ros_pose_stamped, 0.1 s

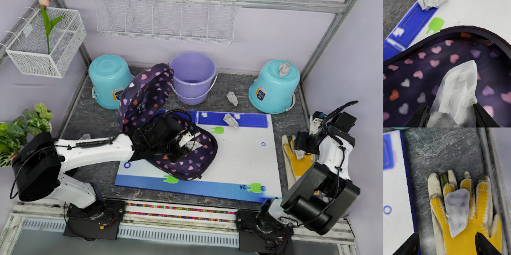R 278 -451 118, 47 -6 -88, -17 -99 -3, 63. L 232 -1 116, 43 -53 -73, -84 -54 -10, 48. Camera -154 -32 865, 53 2 -85, 7 -100 2
right_pose: {position: {x: 0.2781, y: -0.4514, z: 0.1183}, orientation: {x: 0.966, y: -0.086, z: 0.243, w: 0.008}}
right_gripper: {position: 0.0626}
left_pose: {position: {x: 0.2316, y: -0.0006, z: 0.1163}, orientation: {x: 0.809, y: -0.461, z: 0.340, w: 0.132}}
left_gripper: {position: 0.0483}

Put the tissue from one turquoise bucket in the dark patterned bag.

right_pose: {position: {x: 0.2772, y: -0.4594, z: 0.1066}, orientation: {x: 0.969, y: -0.082, z: 0.233, w: 0.007}}
right_gripper: {position: 0.0636}
left_pose: {position: {x: 0.2395, y: -0.0135, z: 0.1150}, orientation: {x: 0.810, y: -0.455, z: 0.344, w: 0.136}}
left_gripper: {position: 0.0445}
